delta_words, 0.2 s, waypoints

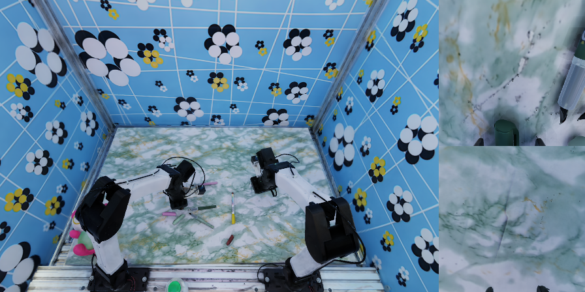R 173 817 432, -8 96 28, 96 -1 29, 32. L -167 877 381, 1 100 1, 30 1 -95, 41. Camera 895, 0 78 62, 100 0 0

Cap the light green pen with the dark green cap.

R right 0 tipaway 0 open 1 L left 1 down 10 away 1 tipnear 1 tipleft 1 open 1
